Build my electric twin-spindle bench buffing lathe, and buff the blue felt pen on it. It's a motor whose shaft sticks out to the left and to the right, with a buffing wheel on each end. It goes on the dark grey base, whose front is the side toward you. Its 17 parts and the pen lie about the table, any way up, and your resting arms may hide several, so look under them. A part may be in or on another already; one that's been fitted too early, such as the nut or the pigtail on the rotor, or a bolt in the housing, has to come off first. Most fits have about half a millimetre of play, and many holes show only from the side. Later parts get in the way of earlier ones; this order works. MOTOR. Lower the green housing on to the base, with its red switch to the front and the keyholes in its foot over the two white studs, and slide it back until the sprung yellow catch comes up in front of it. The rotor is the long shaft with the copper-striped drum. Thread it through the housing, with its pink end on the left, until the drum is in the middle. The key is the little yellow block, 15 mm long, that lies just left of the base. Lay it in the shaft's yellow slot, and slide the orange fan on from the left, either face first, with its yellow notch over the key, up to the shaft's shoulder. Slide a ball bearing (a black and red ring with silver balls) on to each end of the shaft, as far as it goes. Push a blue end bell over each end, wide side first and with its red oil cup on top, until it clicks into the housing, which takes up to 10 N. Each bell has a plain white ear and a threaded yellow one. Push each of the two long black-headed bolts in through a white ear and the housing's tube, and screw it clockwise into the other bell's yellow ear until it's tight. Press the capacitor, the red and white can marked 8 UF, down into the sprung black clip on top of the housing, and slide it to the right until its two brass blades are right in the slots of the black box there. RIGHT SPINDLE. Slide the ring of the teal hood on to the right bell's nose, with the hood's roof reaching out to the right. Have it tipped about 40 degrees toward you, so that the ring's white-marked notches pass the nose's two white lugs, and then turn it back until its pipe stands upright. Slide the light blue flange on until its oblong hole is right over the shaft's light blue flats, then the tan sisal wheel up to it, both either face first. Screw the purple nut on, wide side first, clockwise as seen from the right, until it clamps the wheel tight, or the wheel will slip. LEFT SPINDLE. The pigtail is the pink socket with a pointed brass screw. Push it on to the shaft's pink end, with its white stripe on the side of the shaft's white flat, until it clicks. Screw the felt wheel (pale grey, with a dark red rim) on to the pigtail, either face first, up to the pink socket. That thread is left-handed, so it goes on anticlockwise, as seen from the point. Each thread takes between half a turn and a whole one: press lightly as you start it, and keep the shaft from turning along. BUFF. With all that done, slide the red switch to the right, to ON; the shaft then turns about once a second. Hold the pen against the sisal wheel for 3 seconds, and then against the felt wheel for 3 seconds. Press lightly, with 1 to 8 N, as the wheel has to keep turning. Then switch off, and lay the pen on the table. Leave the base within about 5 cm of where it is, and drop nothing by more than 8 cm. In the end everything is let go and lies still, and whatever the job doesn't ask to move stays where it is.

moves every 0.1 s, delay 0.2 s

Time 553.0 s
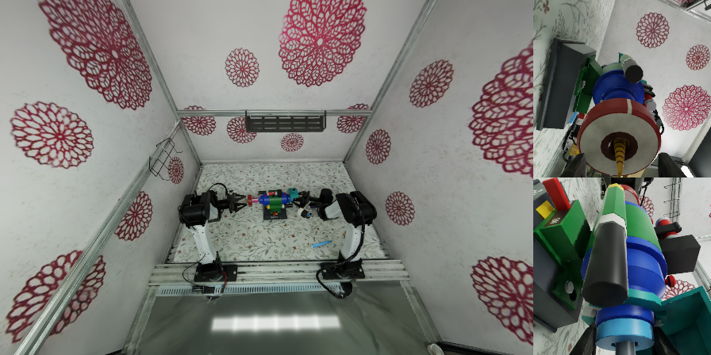C550 R531695371404506525499402520039 L466695366598499519493406534051

L500501502500499500495
L500501502500499500495
L500500502500499500495
L500499502500499500495
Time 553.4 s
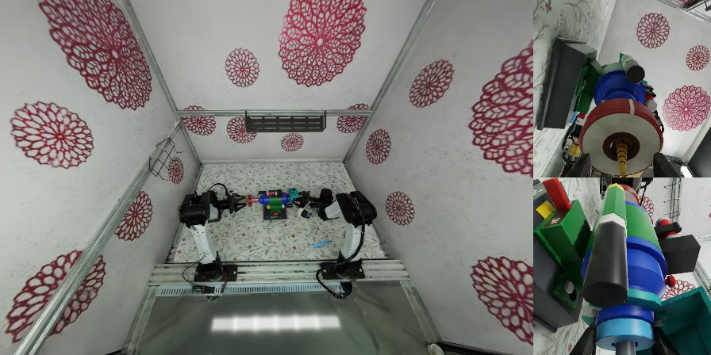C550 R531695371404506525499402520039 L466695366598499519492406534044

L500499502500499500495
L500500502500499500495
L500500501500499500495
L500500501500499500495
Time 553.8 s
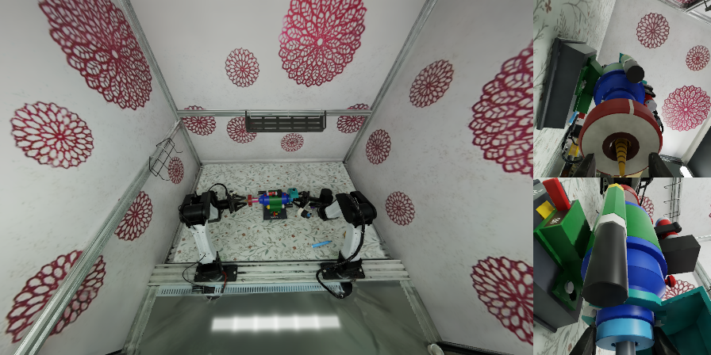C550 R531695371404506525499402520039 L466695366598499519492406534037

L500500501500499500495
L500501501500499500495
L500501501500499500495
L500501501500499500495
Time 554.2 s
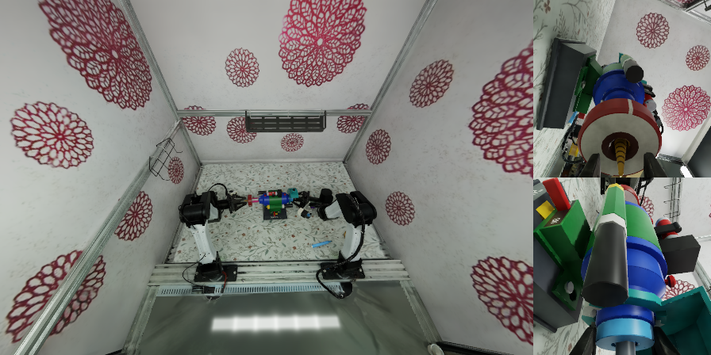C550 R531695371404506525499402520039 L466695366598499519492406534030

hold
hold
hold
hold
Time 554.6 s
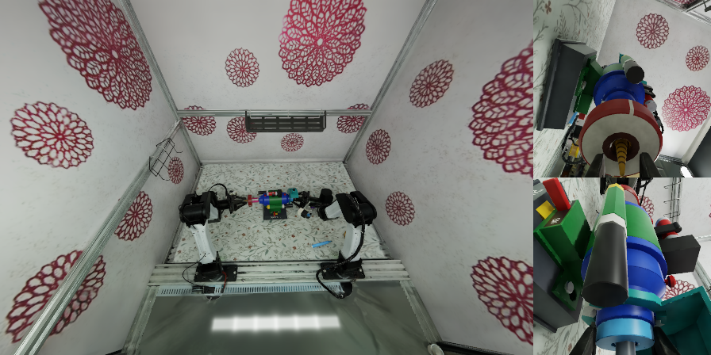C550 R531695371404506525499402520039 L466695366598499519492406534026

hold
L505500501500501500495
L510500501500501500495
L508499501
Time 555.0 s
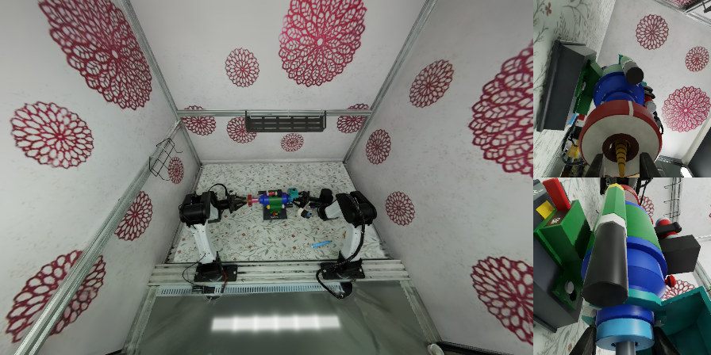C550 R531695371404506525499402520039 L466695367598499520492406534024

L506499501
L502498501
hold
hold
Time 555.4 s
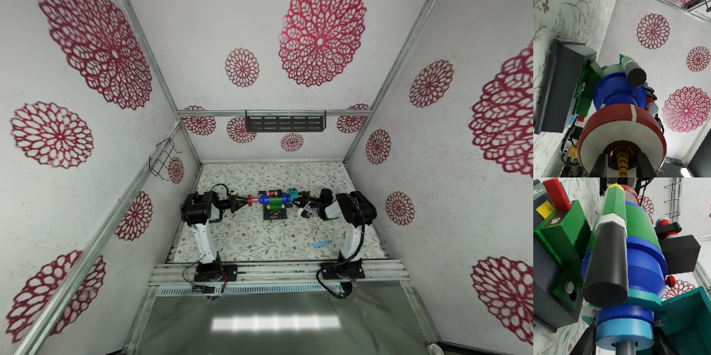C550 R531695371404506525499402520039 L468695367598499519492406534021

hold
L501499501500500500479
L501499501500500500479
L500499500500500500493
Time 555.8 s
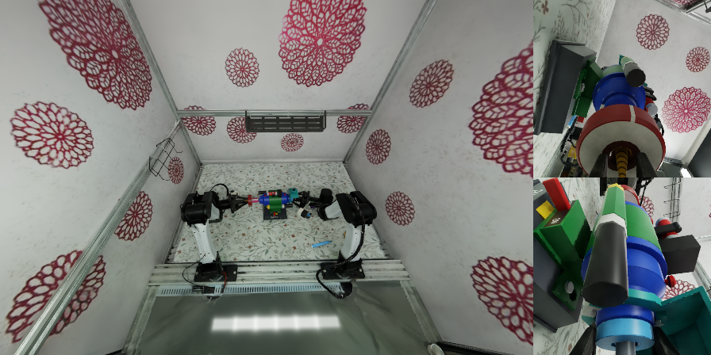C550 R531695371404506525499402520039 L468695367598499520492406534007

L500499500501501500494
L500499500501500500494
hold
hold
hold
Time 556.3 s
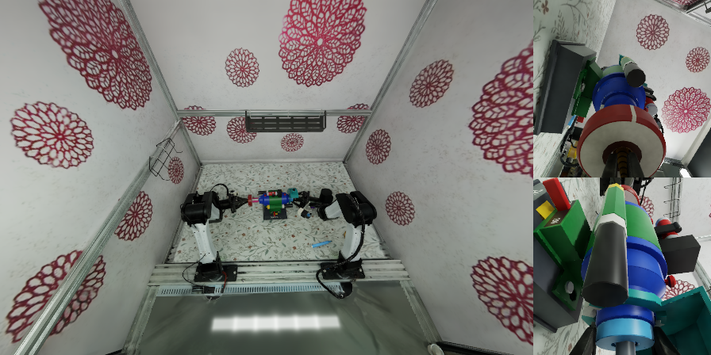C550 R531695371404506525499402520039 L468695367598499520492406534007

hold
R500500500500500500514
R500500500500500500507
R500500500500500500506
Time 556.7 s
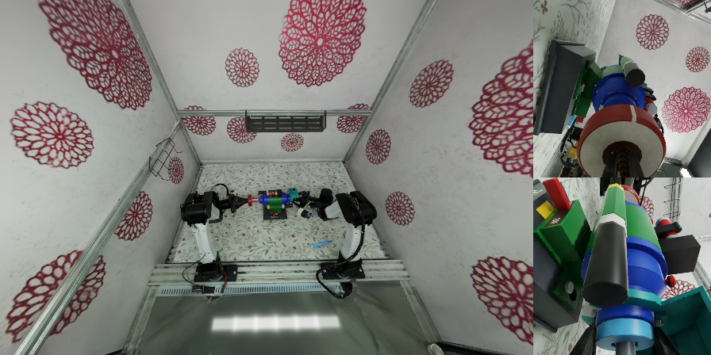C550 R531695371404506525499402520039 L468695367598499520492406534007

hold
R500498500
R500498500
R500498500
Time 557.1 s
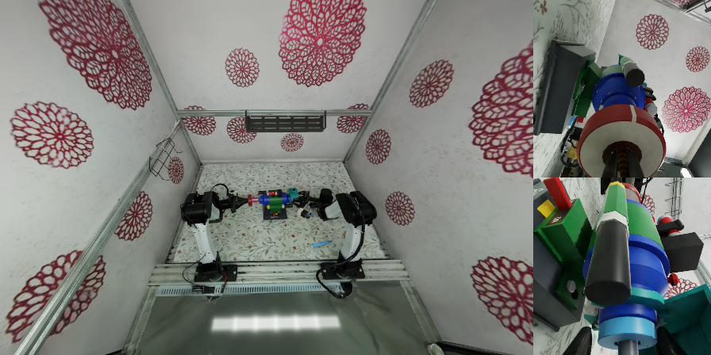C550 R531696372404507526499402522046 L468695367598499520492406534007

R500498498501498500500
R499498496502497500500
R507499494502495500500
R515500493502494500500
R532501494501497499500
R545503495501500499500
R547503490496506497500
R544504483492510495500
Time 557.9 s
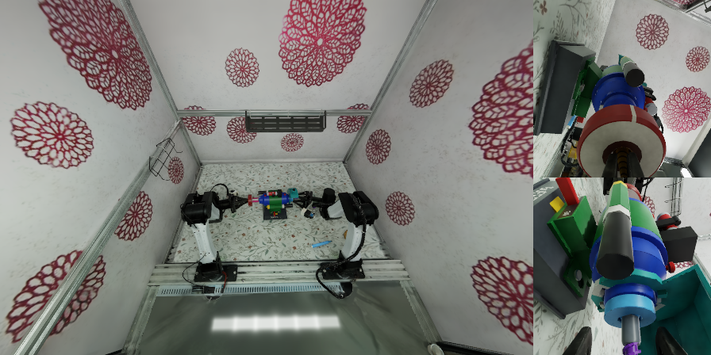C550 R540697373404508527498402521046 L468695367598499520492406534007

R536507474485515492500
R532512470480519490500
R533520466475523487500
R537526464472527485500
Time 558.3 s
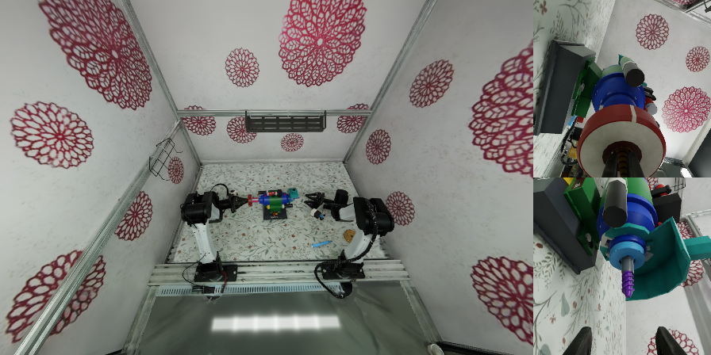C550 R554695368410516541496404529046 L468695367598499520492406534007

R541529462470529483500
R541531459468529482500
R542532458467528481500
R542534456466527480500
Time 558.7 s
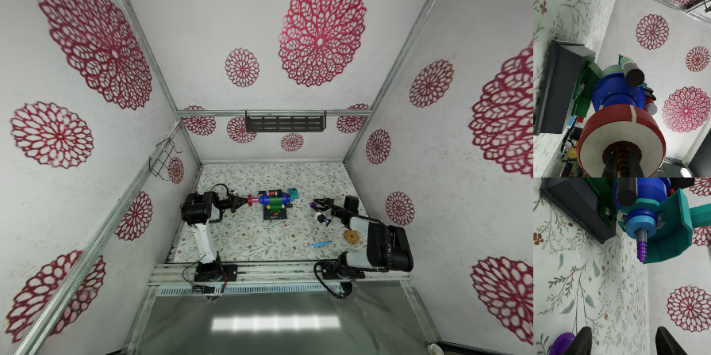C550 R566696360430538560493412548046 L468695367598499520492406534007

R543533454465526478500
R544526456466525476500
R545519457468523475500
R545517456468521474500
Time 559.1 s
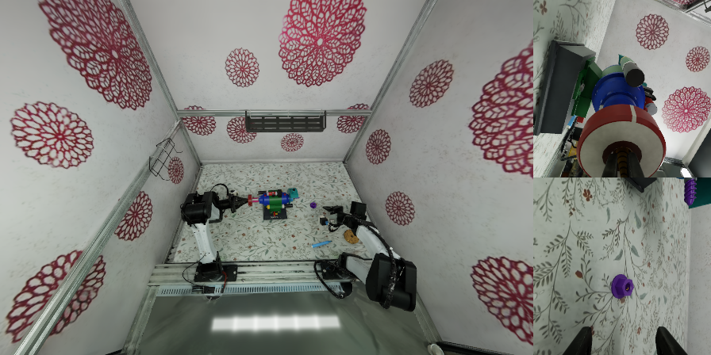C550 R579701350458567561493430571046 L468695367598499520492406534007

R545517454468520473500
R546515454468518472500
R545512454468516471500
R544510455468514471500
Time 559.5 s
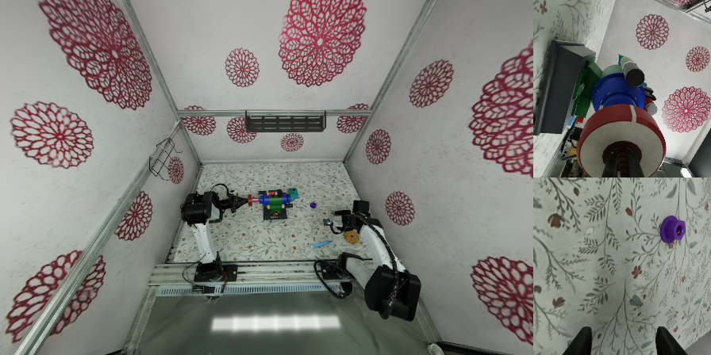C550 R592704341490588546494454588046 L468695367598499520492406534007

R541509458469511472500
R539507459470509474500
R531505466475506479500
R524503471479504483500
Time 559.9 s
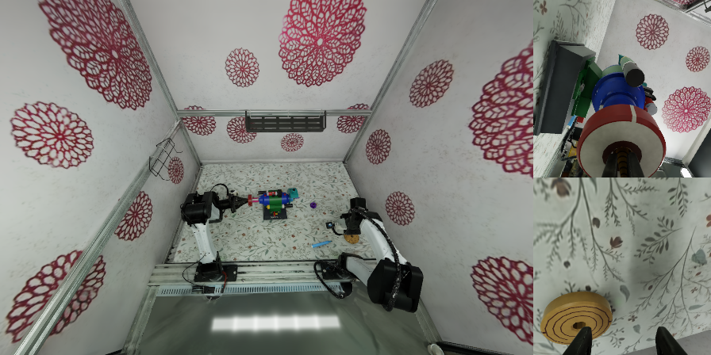C550 R604707331519596518496482598046 L468695367598499520492406534007

R514501480486502489500
R508499486491500493500
R504498490494500496500
R502498492495499498500
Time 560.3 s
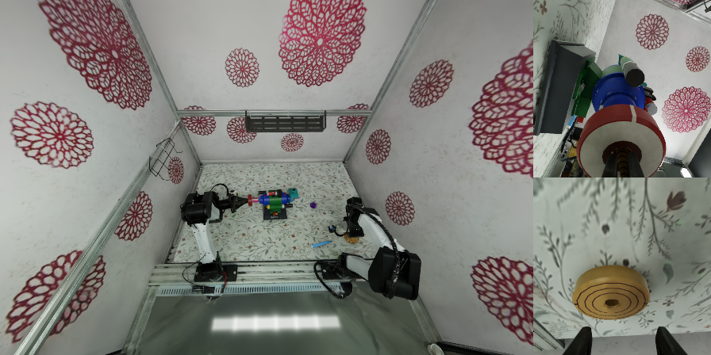C550 R609709326531595504499496600046 L468695367598499520492406534007

R501498492495499498500
R500498492495499499500
R500499493496499499500
R500500495497499500500
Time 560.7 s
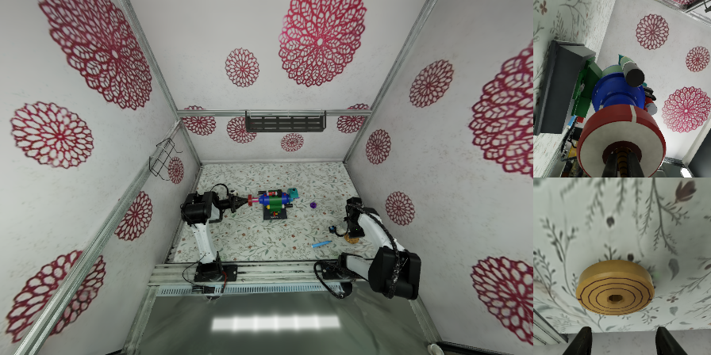C550 R610708325533594503499498600046 L468695367598499520492406534007

R500500497
hold
hold
hold
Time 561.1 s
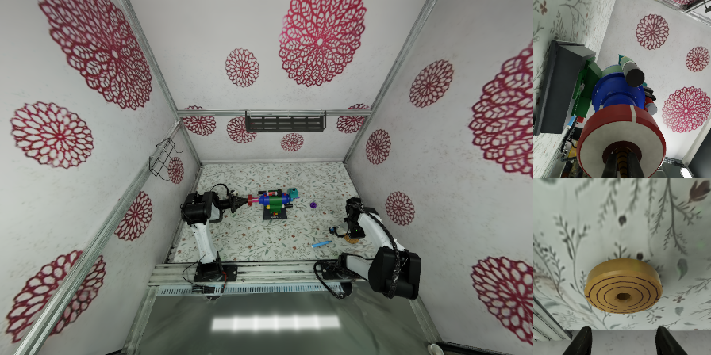C550 R610708324533594500499500600046 L468695367598499520492406534007

R501500504501499499540
R501500506502499499540
R502509505502499499528
R503519504502499499508
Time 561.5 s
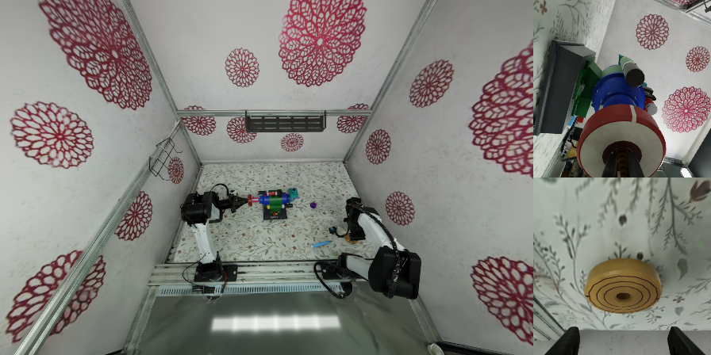C550 R610708324533594500498500600085 L468695367598499520492406534007

R506527502
R508532497499500500500
R508526499
R508520501501501500500
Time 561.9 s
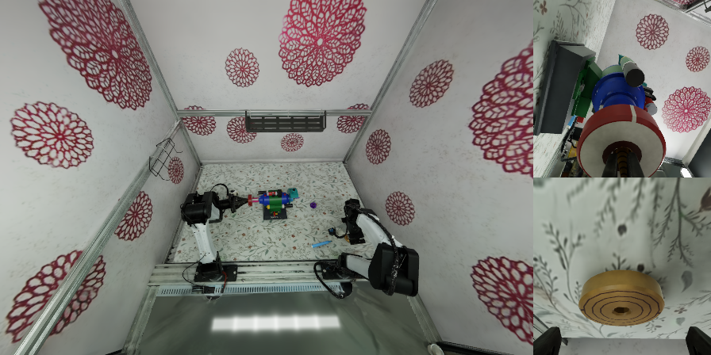C550 R611714323534594499497502600092 L468695367598499520492406534007

R505513502
R503509501
R501506499
R501506497
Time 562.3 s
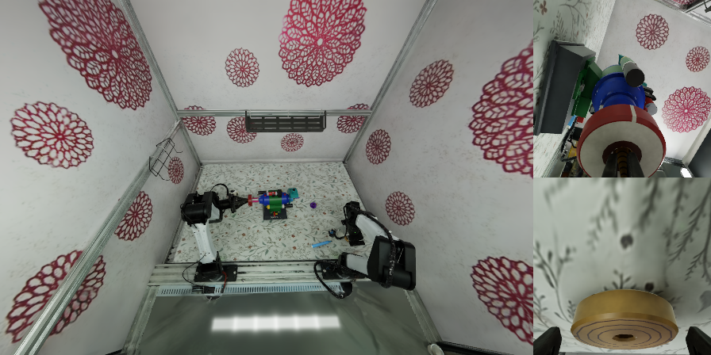C550 R612718324534594500497501600092 L468695367598499520492406534007

R501506496
R501506496
R500504497
R500502500
